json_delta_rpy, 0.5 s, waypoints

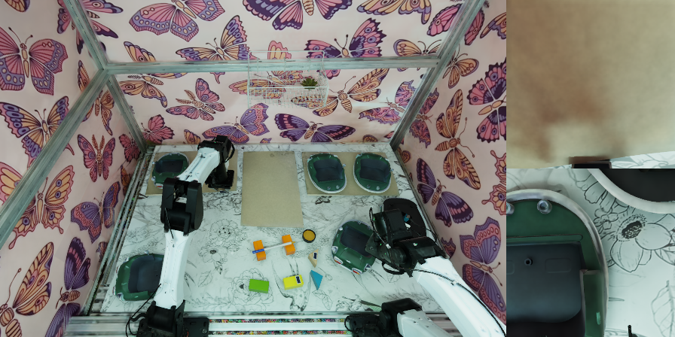R 201 -316 101, 41 -22 -88, -57 -82 -6, 44. L 486 196 27, 7 -1 -100, -10 -99 0, 40. Camera -116 61 883, 63 1 -77, -1 -100 -2

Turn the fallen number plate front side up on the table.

{"right": {"position": {"x": 0.9, "y": 0.0, "z": 0.9}, "rotation": {"roll": 0.2, "pitch": 0.5, "yaw": 0.2}}, "left": {"position": {"x": -2.2, "y": 0.3, "z": -7.7}, "rotation": {"roll": 0.1, "pitch": 0.5, "yaw": -0.5}, "grip": 0.41}}
